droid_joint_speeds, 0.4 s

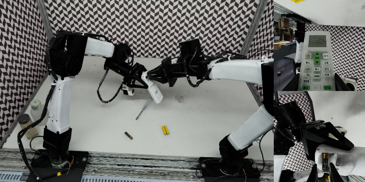R joints 31 76 49 -3 -34 77, 277 -19 211, 30 85 -43, -24 -37 -90, 17. L joints -25 114 83 -49 75 -105, 278 -9 169, -39 -88 -26, 92 -38 -10, 53. Camera -393 4 707, 75 4 -66, 5 -100 0

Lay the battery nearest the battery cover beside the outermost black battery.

[0.01, 0.03, 0.00, 0.04, 0.01, 0.01, 0.83, 0.00, 0.00, 0.00, 0.00, 0.00, 0.00, 0.87]
